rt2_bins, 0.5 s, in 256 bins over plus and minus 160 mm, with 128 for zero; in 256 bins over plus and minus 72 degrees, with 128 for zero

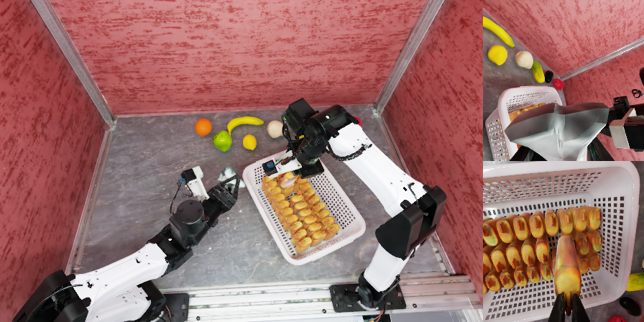R 307 -120 209, 13 13 -98, 95 27 16, 5. L 276 62 224, 82 -56 -8, -21 -44 88, 41. Camera -107 44 890, 56 -1 -83, -5 -100 -2

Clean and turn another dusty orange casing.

0 128 129 128 136 139 45 255 128 128 128 128 128 127 171
